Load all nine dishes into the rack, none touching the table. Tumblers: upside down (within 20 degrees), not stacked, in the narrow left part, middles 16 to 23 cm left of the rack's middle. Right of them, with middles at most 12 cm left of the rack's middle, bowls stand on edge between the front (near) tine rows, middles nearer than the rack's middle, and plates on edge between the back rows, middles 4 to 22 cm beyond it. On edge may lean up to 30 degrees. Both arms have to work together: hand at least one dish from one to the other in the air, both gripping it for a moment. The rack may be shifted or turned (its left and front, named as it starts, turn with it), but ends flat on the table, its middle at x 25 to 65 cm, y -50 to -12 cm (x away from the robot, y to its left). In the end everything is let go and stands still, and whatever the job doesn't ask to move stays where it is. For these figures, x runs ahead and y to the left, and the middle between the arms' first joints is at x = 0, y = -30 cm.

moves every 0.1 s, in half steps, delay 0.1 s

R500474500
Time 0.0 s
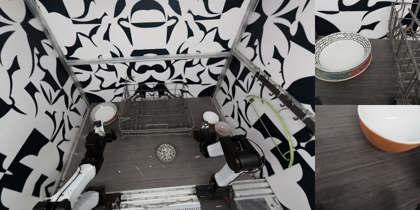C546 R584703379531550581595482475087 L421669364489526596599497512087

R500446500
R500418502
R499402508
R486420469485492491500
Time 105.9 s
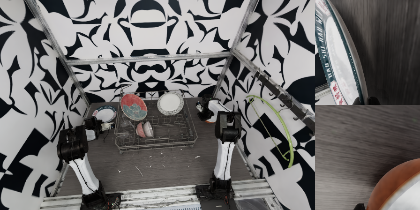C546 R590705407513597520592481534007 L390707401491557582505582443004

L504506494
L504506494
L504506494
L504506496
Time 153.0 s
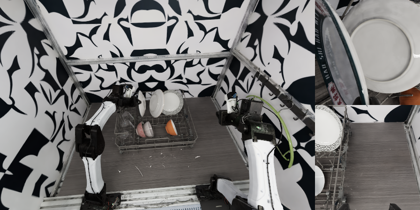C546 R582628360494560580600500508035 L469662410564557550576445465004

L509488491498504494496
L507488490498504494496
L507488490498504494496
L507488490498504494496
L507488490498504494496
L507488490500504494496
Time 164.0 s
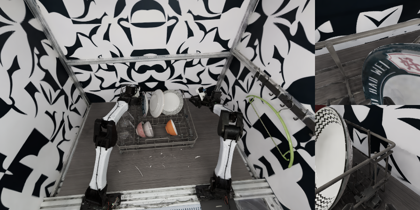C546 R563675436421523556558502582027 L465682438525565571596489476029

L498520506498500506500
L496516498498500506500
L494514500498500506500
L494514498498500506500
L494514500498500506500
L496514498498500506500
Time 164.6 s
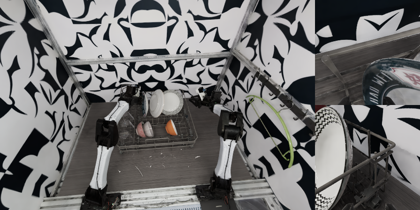C546 R563675436421523556558502582027 L465683439525565572596489476029

L496512498498500506500
L496512498
L496510498
L498508498
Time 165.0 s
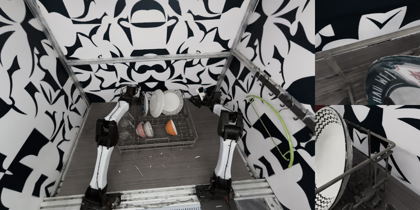C546 R563675436421523556558502582027 L464684439523566571597492476029

hold
hold
hold
L500500500500500500478
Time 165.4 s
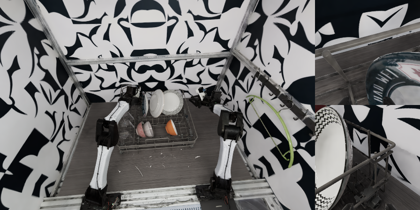C546 R563675436421523556558502582027 L464684439523566571597492476029

L500500500500500500478
L502500500500500498489
L500500500498500500494
L500500500498500500494
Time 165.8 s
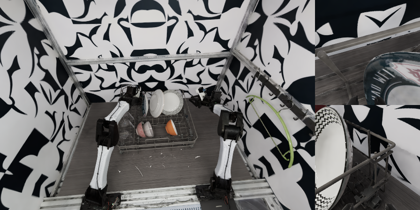C546 R563675436421523556558502582027 L465684439524566571597492475014

L500500500498500500494
hold
hold
L501500492
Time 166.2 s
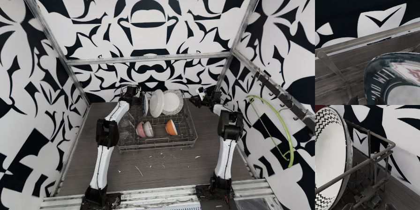C546 R563675436421523556558502582027 L465684439524567571597492475014

L501500486
L501500480
L500502474
L498502468
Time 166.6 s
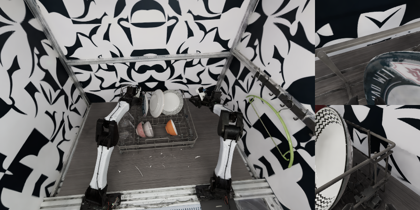C546 R563675436421523556558502582027 L465684439524565572597493475014

L499504462
L497504458492498499490
L497504452490498499490
L497504454486498499490
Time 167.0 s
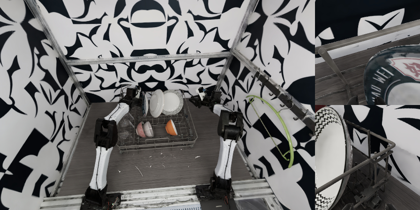C546 R563675436421523556558502582027 L465684438524561576596494475014

L497506456484498499490
L499506458482498499490
L499506458482498499490
L499506458482498499490
L499506458482498499490
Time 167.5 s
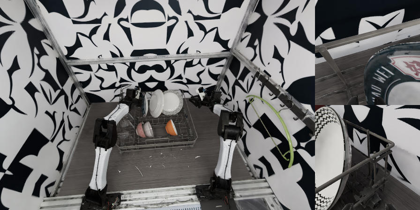C546 R563675436421523556558502582027 L465684438523561576597494475014

L501506462484498499490
L500506464484500499490
L500506464484500499490
L500506464484500499490
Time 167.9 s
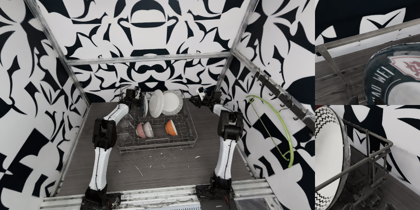C546 R563675436421523556558502582027 L464684437523561576597494476014

L500506466484500499490
L500506466484500499490
L502506466484500499490
L500506466484500499490
L500506466484500499490
L502506466484500499490
L500506466484500499490
R498478498503496492500 L502506472484500499490
R496456494505492484500 L501504478484500499490
R493434489506488474500 L499504484484500499490
R489428483504486470500 L501502490484500499490
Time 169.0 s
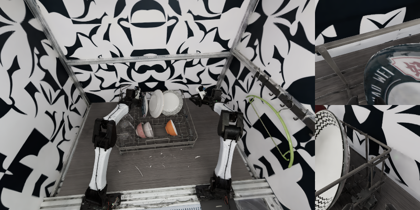C546 R563668437421525555556494583027 L464684436522563575597494476014

R471448482500484468500 L503504492488500499490
R449480483494482468500 L503504492490500497490
R431518485488484469500 L503504492492500497490
R426552493482486473500 L503504492494500498490
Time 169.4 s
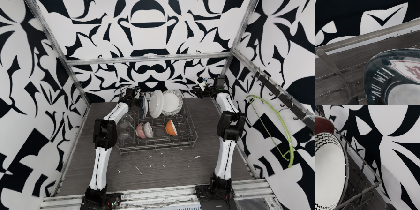C546 R558648437422532553547474584027 L464684436522565573597494476014

R432586501478490476500 L505504492494500498490
R441602510473492478500 L503504492494500498490
R465598508475496484500 L503504492494500498490
R486580503479498491500 L504502494
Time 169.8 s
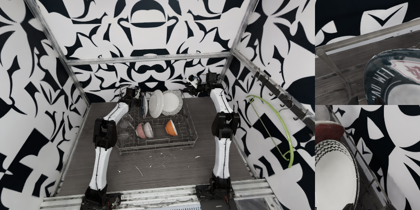C546 R547650438423541549539469587027 L464684436522565573597494476014

R500572498478500495500 L504502494
R502564500482500497500 L504502494
R502560502484500499500 L504502494
R500562504484500499500 L502502494
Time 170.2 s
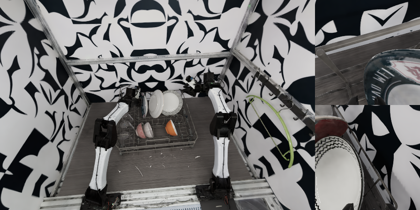C546 R546652437424543548538470588027 L464684436522565573597494476014

R500556504484500499500 L504502494
R500544502486500499500 L504502494
R500520500494500500500 L504502494
R500494498 L504502494
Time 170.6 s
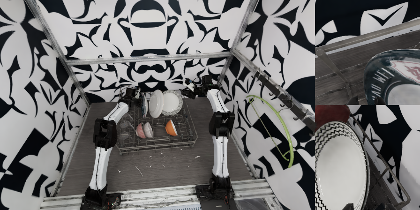C546 R546662438424548544538479590027 L464684436522565573597494476014

R498480498 L502502494
R500482498 L502502494
R498482498 L504502494
R498482498 L504502494
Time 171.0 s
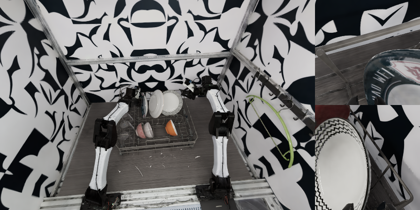C546 R546662438424548544538478590027 L464684436522565573597494476014

R498480498 L502502494
R500478498 L502502494
R500482498 L504502494
R500486498 L504502494
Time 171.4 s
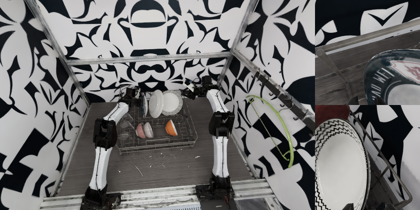C546 R546661438424547544538477590027 L464684436522565573597494476014

R498492498 L504502494
L504502494
R498504500 L504502494
R500506500 L504502494
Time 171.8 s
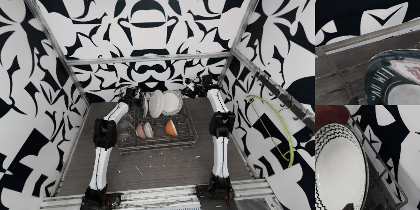C546 R546659438424547545538475589027 L464684436522565573597494476014

R500506500 L504502494
R500506500 L504502494
R498506500 L504502494
R498506500 L504502494
R500506500 L504502494
R500504500 L504502494
R500504500 L504502494
R487512507496500502506 L504502494
R475520514496498502506 L502502494
R466526522494498502505 L504502494
R458536527492498501500 L504502494
R458550523488500501500 L502502494
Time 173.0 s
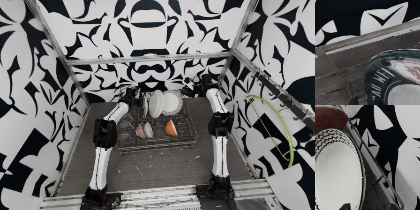C546 R543657440423545546537472589034 L464684436522565573597494476014

R465556520486502499500 L504502494
R473552518486504499500 L504502494
R476546522490504497500 L504502494
R476546522490506497500 L504502494
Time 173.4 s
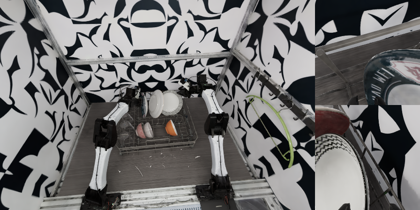C546 R537660442422545543535474590034 L464684436522565573597494476014

R474550522490506497500 L504502494
R483550517488506497500 L504502494
R489542513488506497500 L504502494
R499536510490506497500 L504502494
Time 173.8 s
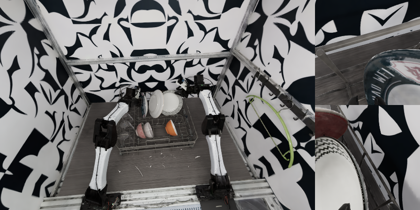C546 R534663444422545543535475590034 L464684436522565573597494476014

R502534506490506497500 L504502494
R502534506490504497500 L504502494
R502536506490504497500 L504502494
R502532506492504497500 L504502494
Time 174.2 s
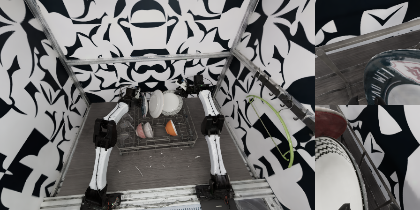C546 R534664444423546543536476590034 L464684436522565573597494476014

R500524504494502500500 L504502494
R500510502 L504502494
L504502494
R498492500 L504502494
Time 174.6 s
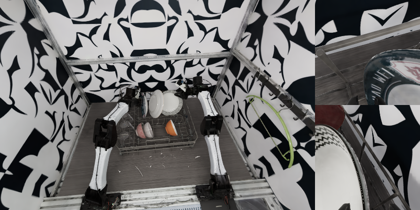C546 R535668445423548543537479590034 L464684436522565573597494476014

R498494500 L504502494
R498496500 L504502494
R498496500 L504502494
R498496500 L504502494
R498496500 L504502494
